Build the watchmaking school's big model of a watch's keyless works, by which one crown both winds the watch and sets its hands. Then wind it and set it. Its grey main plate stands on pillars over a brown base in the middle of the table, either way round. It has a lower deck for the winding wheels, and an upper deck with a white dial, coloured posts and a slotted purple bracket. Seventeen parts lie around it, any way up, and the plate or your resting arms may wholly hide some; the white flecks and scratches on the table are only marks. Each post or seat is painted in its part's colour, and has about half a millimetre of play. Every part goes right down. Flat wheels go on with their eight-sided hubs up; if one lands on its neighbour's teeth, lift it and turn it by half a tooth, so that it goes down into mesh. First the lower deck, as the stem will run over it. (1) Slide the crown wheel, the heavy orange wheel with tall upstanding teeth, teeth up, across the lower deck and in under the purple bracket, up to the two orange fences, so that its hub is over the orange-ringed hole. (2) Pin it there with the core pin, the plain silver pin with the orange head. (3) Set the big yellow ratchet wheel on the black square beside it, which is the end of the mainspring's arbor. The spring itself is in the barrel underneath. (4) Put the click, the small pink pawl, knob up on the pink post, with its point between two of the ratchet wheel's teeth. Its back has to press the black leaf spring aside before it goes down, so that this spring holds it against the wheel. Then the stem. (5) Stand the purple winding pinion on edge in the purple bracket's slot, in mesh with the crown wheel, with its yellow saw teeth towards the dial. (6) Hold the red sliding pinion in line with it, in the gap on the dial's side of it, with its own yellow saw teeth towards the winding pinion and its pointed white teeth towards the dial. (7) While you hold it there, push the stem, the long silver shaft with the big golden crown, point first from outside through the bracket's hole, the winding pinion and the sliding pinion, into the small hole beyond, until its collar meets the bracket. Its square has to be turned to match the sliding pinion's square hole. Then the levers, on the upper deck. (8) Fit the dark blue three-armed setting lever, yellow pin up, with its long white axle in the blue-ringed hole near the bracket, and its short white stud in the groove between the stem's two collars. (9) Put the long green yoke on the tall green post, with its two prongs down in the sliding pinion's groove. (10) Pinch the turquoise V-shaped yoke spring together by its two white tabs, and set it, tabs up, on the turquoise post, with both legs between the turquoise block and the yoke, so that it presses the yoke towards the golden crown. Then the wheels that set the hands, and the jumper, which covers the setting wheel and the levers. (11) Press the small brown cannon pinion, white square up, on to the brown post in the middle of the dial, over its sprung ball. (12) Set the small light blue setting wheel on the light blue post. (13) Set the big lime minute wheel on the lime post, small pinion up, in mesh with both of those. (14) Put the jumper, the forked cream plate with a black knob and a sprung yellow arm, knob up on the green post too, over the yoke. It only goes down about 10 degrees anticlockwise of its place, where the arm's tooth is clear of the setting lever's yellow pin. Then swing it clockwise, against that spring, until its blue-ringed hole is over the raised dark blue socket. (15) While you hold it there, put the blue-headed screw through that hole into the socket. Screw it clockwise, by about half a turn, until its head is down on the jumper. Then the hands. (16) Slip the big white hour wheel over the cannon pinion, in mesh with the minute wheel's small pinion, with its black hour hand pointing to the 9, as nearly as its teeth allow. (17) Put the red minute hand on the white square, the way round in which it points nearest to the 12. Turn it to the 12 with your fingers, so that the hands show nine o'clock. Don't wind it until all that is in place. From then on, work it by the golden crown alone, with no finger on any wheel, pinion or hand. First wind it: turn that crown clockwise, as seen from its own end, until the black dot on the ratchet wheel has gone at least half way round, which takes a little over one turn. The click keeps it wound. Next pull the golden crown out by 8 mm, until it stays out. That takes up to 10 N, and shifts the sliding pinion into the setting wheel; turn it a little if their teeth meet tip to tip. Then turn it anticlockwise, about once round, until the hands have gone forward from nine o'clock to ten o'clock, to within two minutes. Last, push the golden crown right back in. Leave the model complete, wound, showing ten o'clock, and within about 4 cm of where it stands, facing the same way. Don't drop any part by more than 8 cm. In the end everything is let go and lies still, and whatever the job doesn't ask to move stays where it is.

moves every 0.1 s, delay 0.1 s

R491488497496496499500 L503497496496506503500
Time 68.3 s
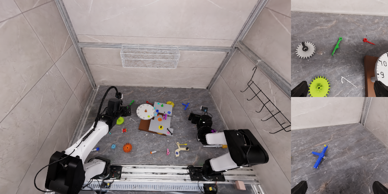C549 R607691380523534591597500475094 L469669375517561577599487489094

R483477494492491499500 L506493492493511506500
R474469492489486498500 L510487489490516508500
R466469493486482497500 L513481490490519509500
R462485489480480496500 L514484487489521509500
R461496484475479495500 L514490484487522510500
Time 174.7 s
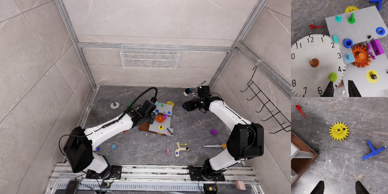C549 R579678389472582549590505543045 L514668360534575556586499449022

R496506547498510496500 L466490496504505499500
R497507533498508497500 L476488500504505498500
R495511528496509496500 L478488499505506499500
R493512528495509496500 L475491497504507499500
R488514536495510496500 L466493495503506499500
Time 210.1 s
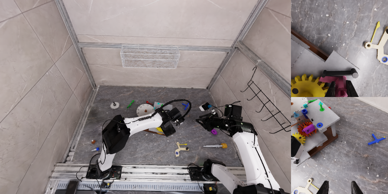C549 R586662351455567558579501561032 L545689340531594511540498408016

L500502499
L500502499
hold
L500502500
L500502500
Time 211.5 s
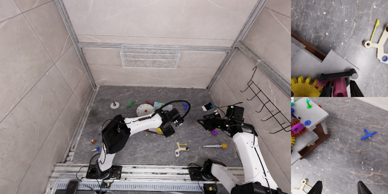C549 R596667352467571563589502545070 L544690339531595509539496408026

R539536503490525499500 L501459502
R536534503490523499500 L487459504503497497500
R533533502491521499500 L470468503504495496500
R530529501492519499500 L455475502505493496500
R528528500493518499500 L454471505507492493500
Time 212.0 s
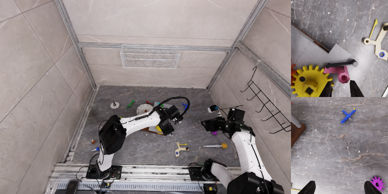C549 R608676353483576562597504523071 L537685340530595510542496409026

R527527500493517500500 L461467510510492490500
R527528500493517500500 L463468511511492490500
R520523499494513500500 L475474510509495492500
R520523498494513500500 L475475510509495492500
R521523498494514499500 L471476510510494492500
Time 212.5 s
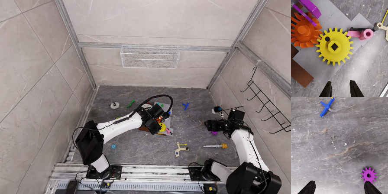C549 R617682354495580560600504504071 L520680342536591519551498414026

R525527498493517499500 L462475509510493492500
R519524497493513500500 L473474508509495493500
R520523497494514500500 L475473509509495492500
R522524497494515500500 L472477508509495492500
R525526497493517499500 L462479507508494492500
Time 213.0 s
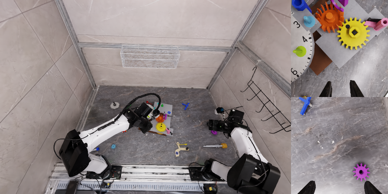C549 R625688355505583555599503487071 L506676344539588528558500419026

R519523496494513500500 L473478506508496493500
R519523495494513499500 L475476506509497493500
R521524496494514499500 L472478505508497493500
R524528495493516499500 L462479505508495493500
R518524494494513500500 L473479504508497494500
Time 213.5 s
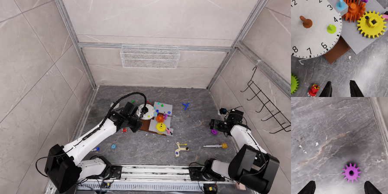C549 R632694356512586549597501474071 L493672347542583537565501424026

R515522495495511499500 L475480501507498494500
R512522495496510499500 L471482500507498494500
R512527495495510500500 L462482501507496494500
R509524493496508500500 L473483499506498495500
R506517493497505500500 L476483498506499495500
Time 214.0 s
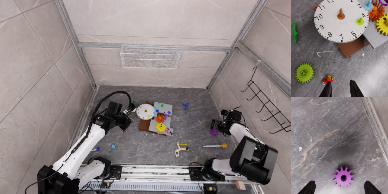C549 R637700356518588545593500464071 L478668349543577547572502431026

R503511493498504500500 L475485498505500495500
R502510493497503500500 L469484498505498495500
R501510492497502500500 L476484497506499496500
R500511492497502501500 L484485495505502496500
R500510492497502501500 L488486495505502496500
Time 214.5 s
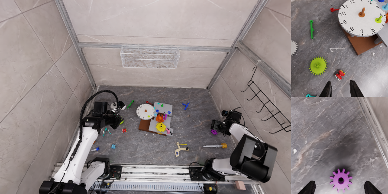C549 R638701355519588544593499462071 L467665351543573553576501436026

R500507495 L489487496504502497500
R500503498 L492487496504502497500
L495486496504502497500
L496486497504502498500
L497486497504501498500
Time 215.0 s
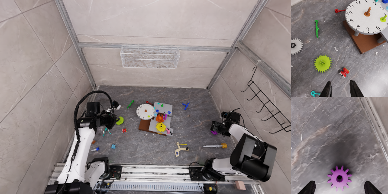C549 R638703354519588542592499461071 L461665351545571554578500437026

L496485498505501498500
L495485498505501498500
L498485498504501498500
L502486498504502499500
L504486498503502499500
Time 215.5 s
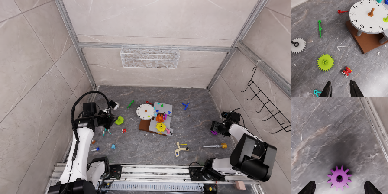C549 R638703354519588542592499461071 L459664351545570556578500438026

L503487498503502499500
L503487498503502499500
L503486498503501499500
L502486499503501499500
L501488500503500500500
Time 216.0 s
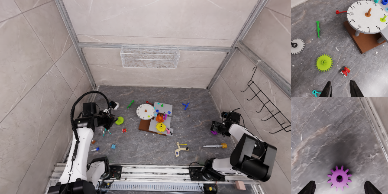C549 R638703354519589542592499461071 L459663350546569556577500436026

L501493500
L500498500
hold
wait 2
R499509498497499501500
R499517497496499503500
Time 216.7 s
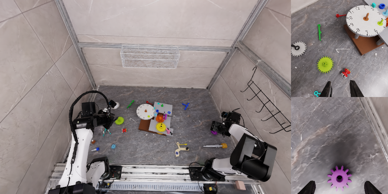C549 R638704354519589541592499461071 L459661350546568557577501436026

R499519496495499503500
R500517498496499503500
R501511501497499502500
R501508503
R501505504499498501500
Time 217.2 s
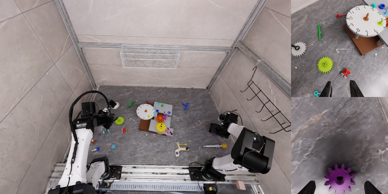C549 R637711352515593534592500460071 L459661350546568557577501436026

R502503505499498501500
R502504505
R503502506499498501500
R504500507
R504499508
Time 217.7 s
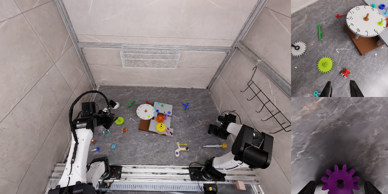C549 R636715351512595530592501461071 L459661350546568557577501436026

R504496508
R504496508
R503496507
R503496507
R503496506
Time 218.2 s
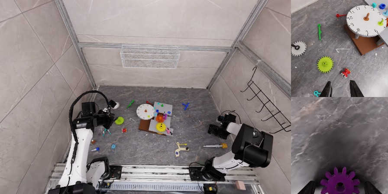C549 R637715352513594531592501461071 L459661350546568557577501437026

R503496506
R503496506
R502496505
R501496503
R500498502
hold
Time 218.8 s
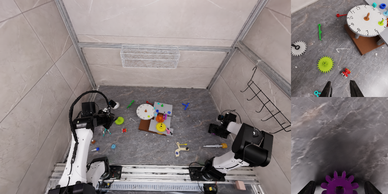C549 R637715353513594532593500462071 L459661350546568557577501437026

hold
R500499500499500500464 L515496498498502500500
R500499500499500500464 L529493495495504500500
R500499500499500500482 L538491493493506499500
R493490497501497500489 L538493492491504499500
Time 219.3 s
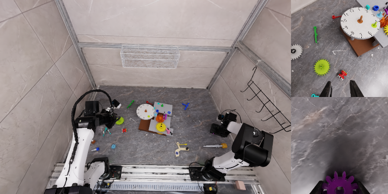C549 R638714353513594532593501462046 L469658349551569552572500430026

R486480496503495499489 L537496490488502500500
R482471496505493499489 L536497490488501501500
R476473496508490498490 L535497490488500501500
R470482493507488498490 L534497490488500501500
R467492489506487499490 L533497490488500502500
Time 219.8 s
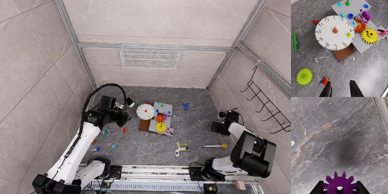C549 R632703354513589543596500471046 L487654346554574539565491425026

R466494489507486499490 L534496491488500502500
R468492492509486498490 L534496490488501502500
R469492494510486498490 L533497490489501502500
R469490496510486497490 L534497489489502502500
R470490497511486497490 L535496489489502503500
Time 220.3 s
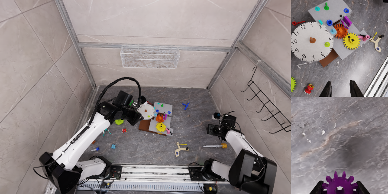C549 R621699351508584553599499486046 L501650343556578527561484422026

R471490498511486497490 L535496489489502503500
R471490498512487497490 L535496489489503503500
R471490498512486497490 L534497488488503503500
R471490498512487497490 L533497488488503503500
R470488498512486497490 L534497486488504503500
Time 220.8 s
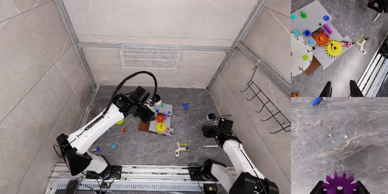C549 R610693350502575566600495503046 L519646341556581515556476421026

R468487499513485497490 L536497484488505503500
R473490499511487497490 L529498485489504503500
R470489498512486497490 L515502487491503503500
R467487497514485496490 L501505489492501503500
R462484496516483496490 L495506490494501502500
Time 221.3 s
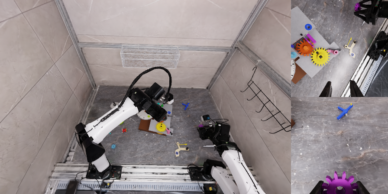C549 R597687349490565575597489522046 L530644339556583507553471420026

R463481497518483495490 L496505491495501502500
R465480499518485495490 L497505492496501501500
R466481500518485495490 L497505493496501501500
R466480500519486495490 L497504494497501501500
R467477501520487495490 L498504495
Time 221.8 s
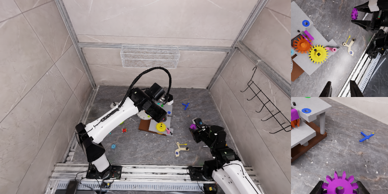C549 R580679346471549582587478545046 L529644337555583504553469421026

R466475501521487495490 L498504497
R467473502521487496490 L498503498
R468472502522487496490 L499502499
R467471502523487497490
R465471502522486497490
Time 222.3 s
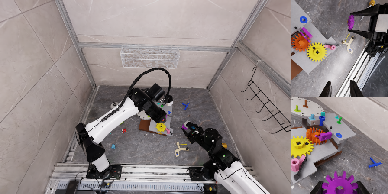C549 R562671344451534580569459560046 L529645337554584503553468421026

R464471501522486498490
R463469501523486498490
R463466500524485499490
R475470501519490501490
R478469501518491503490
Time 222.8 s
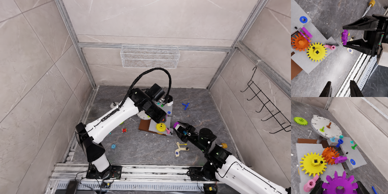C549 R549667343438526574553445564046 L529645337554584503553468421026

R477467499517491504490
R475466497517489504490
R480470498514492504490
R483466499514493505490
R484466498514494506490
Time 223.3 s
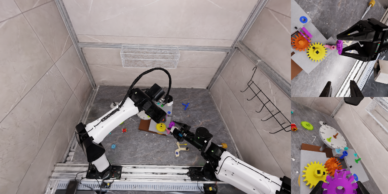C549 R542665343431523569543436564046 L529645337554584503553468421026

R485466498513494506490
R487468498512494506490
R488469499511495506490
R488470499510495506490
R488471498510495506490
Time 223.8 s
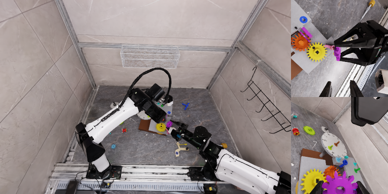C549 R538662342427519565538432562046 L529645337554584503553468421026

R490473498509496506490
R493474499508497507490
R495476499507498507490
R496476500506499507490
R497477500506500507490
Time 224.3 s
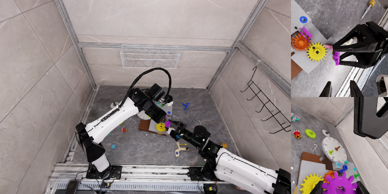C549 R536661342425517564537430562046 L529645337554584503553468421026

R498478500506500506490
R498480500505500506490
R500486501504500504490
R500491500502500503490
R500496500
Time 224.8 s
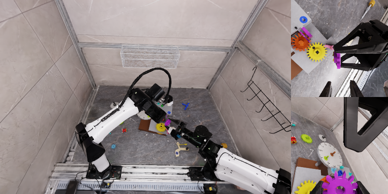C549 R536656342424510564540429558046 L529645337554584503553468421026

hold
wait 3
L504506501499500502500
L507511502498501503500
L508514502498502503500
L509517503497502504500
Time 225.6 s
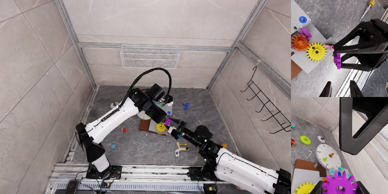C549 R536655342424509564540429558046 L530646336554584502552468421026

L510518503497501504500
L509516503497501503500
L509514502498501503500
L509514503498501503500
L509515503498502503500
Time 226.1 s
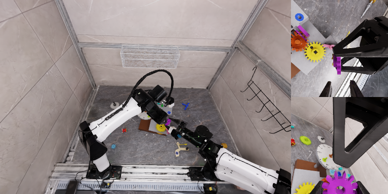C549 R535655342424509564540429558046 L531648336552585500552468421026

L509515504498501503500
L509513504498501503500
L508511503
L507509503
L506506503
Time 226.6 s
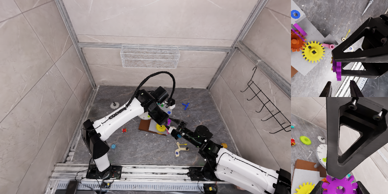C549 R535655342424510564540430559046 L532651336550587498552468421026

L505505504
L505505504
L505504503
L503501502
L502499501
